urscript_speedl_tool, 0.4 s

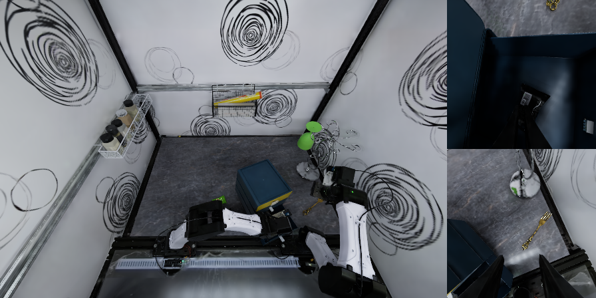R 452 691 323, 18 87 46, 93 0 -37, 55. L 240 851 236, 37 83 42, 49 21 -85, 11. Camera 893, 0 76 65, 100 0 0

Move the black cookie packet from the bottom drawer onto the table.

speedl(in_tool([0.000, 0.000, 0.000, 0.00, 0.00, 0.00]), a=5) # right
rq_move(103) # right
speedl(in_tool([-0.001, 0.002, 0.002, -0.02, -0.03, -0.02]), a=5) # left
rq_move(255) # left
